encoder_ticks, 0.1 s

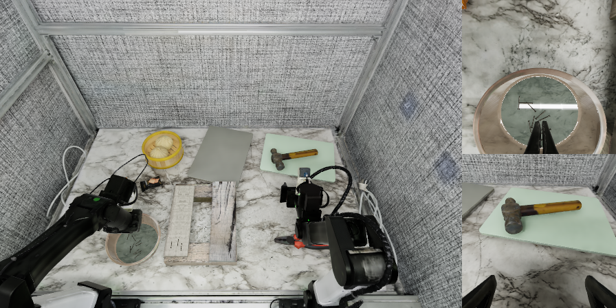R joints 3 89 22 42 5 2, 386 -307 74, 90 -7 -42, -6 -100 5, 92. L joints -15 69 45 -50 -4 -15, 233 255 83, 27 1 -96, 0 -100 -1, 0. Camera -131 -64 872, 64 0 -77, 0 -100 0
2079,3064,2299,2527,2107,2066,92,1881,2837,2563,1476,2003,1883,0

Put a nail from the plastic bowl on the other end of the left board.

2079,3064,2299,2527,2107,2066,92,1828,2931,2634,1494,1988,1832,0
